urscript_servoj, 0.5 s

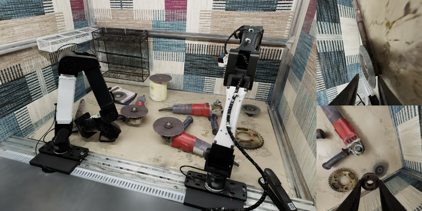R joints -8 127 140 -85 -12 -75, 478 -345 218, 31 15 -94, 89 -41 23, 38. L joints -51 105 29 -63 -51 -60, 145 333 42, 31 86 -41, -9 -40 -91, 40. Camera -531 -268 600, 84 26 -48, 29 -96 -1
servoj([-0.1465, 2.2163, 2.4497, -1.4915, -0.2021, -1.3006]) # right
rq_move(154) # right
servoj([-0.8904, 1.8334, 0.4999, -1.1052, -0.8961, -1.0477]) # left
rq_move(147) # left

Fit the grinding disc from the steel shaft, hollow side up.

rq_move(255) # right
servoj([-0.9004, 1.7758, 0.5146, -1.1672, -0.8985, -0.9999]) # left
rq_move(255) # left
